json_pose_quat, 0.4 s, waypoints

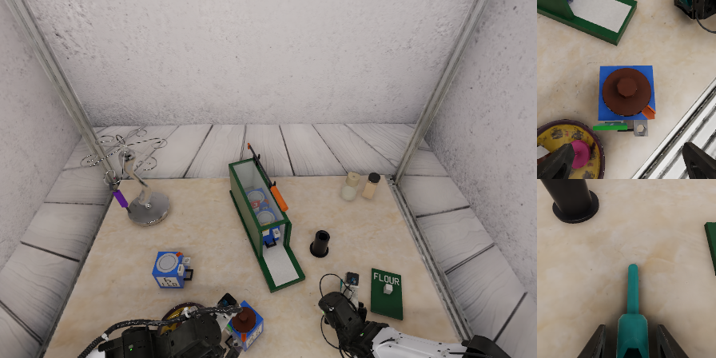R 243 -238 17, 73 -17 -66, -25 -97 -2, 44. L 127 88 142, 43 -44 -78, -70 -71 1, 94. Camera -75 5 863, 69 -4 -72, -4 -100 2
{"right": {"position": [0.243, -0.238, 0.017], "rotation": [0.042, 0.904, -0.117, 0.408], "gripper": 0.044}, "left": {"position": [0.127, 0.088, 0.142], "rotation": [0.130, 0.874, -0.358, 0.301], "gripper": 0.094}}

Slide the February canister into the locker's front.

{"right": {"gripper": 0.000}, "left": {"position": [0.132, 0.081, 0.133], "rotation": [0.134, 0.873, -0.357, 0.304]}}
